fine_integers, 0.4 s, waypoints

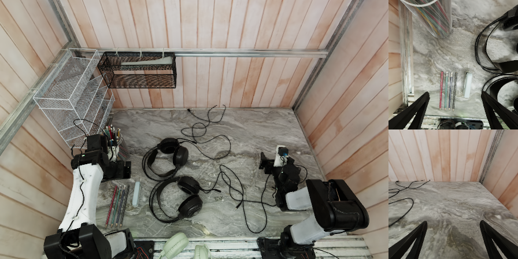R 364 -318 98, 97 -7 -21, -6 -100 3, 94. L 256 358 144, 30 1 -95, 7 -100 1, 93. Camera -108 55 889, 62 -1 -79, -1 -100 0
36423,-31828,9778,23974,-430,19254,9360,25601,35781,14356,30999,1144,4774,9284

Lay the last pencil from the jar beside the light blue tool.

36429,-31820,9796,23969,-430,19262,9360,25523,36075,14959,31135,1382,4687,9360
